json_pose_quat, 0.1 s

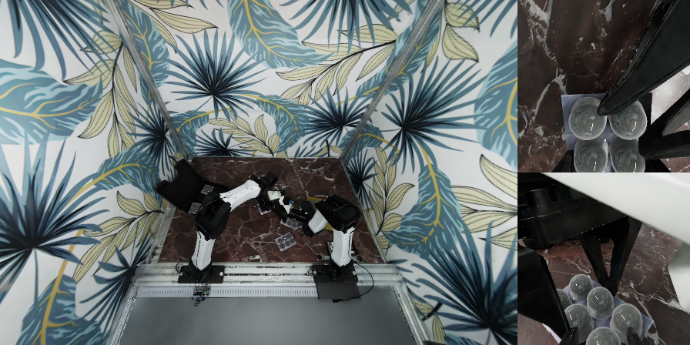R 310 -38 75, 44 88 -17, 89 -45 -1, 34. L 315 1 80, 7 -22 -97, -94 -33 1, 50. Camera -103 63 900, 62 -2 -78, -1 -100 2
{"right": {"position": [0.310, -0.038, 0.075], "rotation": [0.344, -0.652, -0.398, -0.546], "gripper": 0.034}, "left": {"position": [0.315, 0.001, 0.080], "rotation": [0.070, 0.809, -0.575, 0.094], "gripper": 0.050}}

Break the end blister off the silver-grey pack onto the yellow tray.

{"right": {"position": [0.310, -0.038, 0.074], "rotation": [0.345, -0.655, -0.396, -0.543]}, "left": {"gripper": 0.047}}
